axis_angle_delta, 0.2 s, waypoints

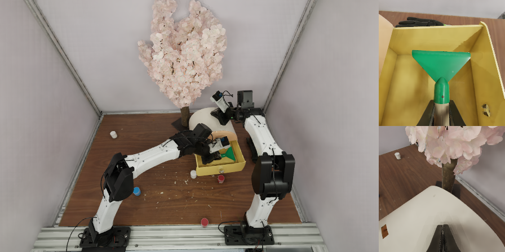R 481 -181 265, 54 67 -51, 79 -62 3, 0. L 300 -197 161, 10 -71 -70, -99 -12 -2, 18. Camera -121 -76 890, 64 2 -77, -1 -100 -3

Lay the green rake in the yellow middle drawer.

right position: -0.2 -0.1 -1.3; rotation: -0.19 0.96 -0.19 2.7
left position: 0.2 -0.3 -2.2; rotation: -0.15 0.99 -0.03 2.9; gripper: 1.3
